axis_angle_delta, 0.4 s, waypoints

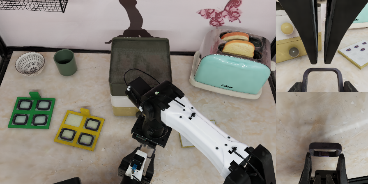R 284 -38 135, -10 11 -99, -41 -91 -6, 9. L 269 -33 84, 90 -41 -12, -42 -91 -2, 49. Camera 5 0 867, 54 -1 -84, 1 -100 2

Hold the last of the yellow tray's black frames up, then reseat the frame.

right position: -0.6 0.3 -2.3; rotation: -0.64 0.76 -0.14 4.4; gripper: 0.8
left position: 0.0 0.0 0.0; gripper: 3.4
